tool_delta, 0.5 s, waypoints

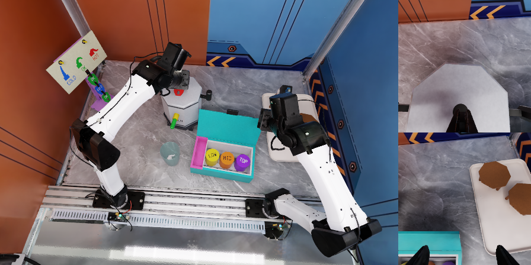R 269 636 396, 12 71 70, 98 0 -18, 67. L -61 635 560, 18 75 64, 98 -8 -18, 7. Camera 913, 2 89 46, 100 -2 0

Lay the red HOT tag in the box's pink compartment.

R500500500500500500501 L339584463504487500495
